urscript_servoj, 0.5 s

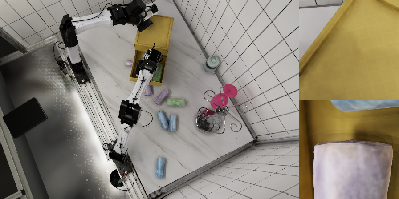R joints 41 138 131 -74 -24 -5, 331 83 107, -16 40 -90, 72 -58 -38, 29. L joints -5 101 93 -39 -1 0, 486 265 236, 69 -5 -73, -8 -100 0, 0. Camera 163 -364 1391, 10 20 -97, 89 -45 0
servoj([0.7100, 2.4124, 2.2908, -1.2860, -0.4142, -0.0813]) # right
rq_move(174) # right
servoj([-0.0909, 1.7550, 1.6170, -0.6746, -0.0093, 0.0003]) # left
rq_move(255) # left

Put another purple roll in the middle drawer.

servoj([0.7156, 2.3958, 2.2667, -1.2548, -0.4346, -0.0653]) # right
rq_move(216) # right
servoj([-0.0913, 1.7638, 1.6156, -0.6991, -0.0075, -0.0020]) # left
